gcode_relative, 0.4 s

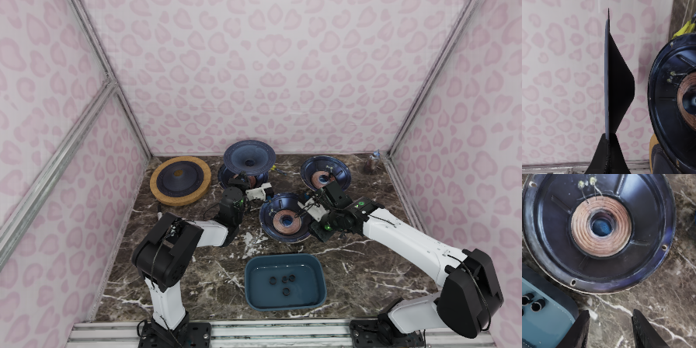R 285 -126 144, 34 22 -91, 66 -75 7, 37. L 470 115 194, 99 -13 -6, -6 0 -100, 2. Camera -118 65 906, 64 -1 -77, -2 -100 0

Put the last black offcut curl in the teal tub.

T1 G91 G1 X85.6 Y-41.9 Z0.0 A2.2 B-0.7 C-16.3 S38.3
T2 G91 G1 X0.0 Y0.0 Z0.0 A0.0 B0.0 C0.0 S1.4
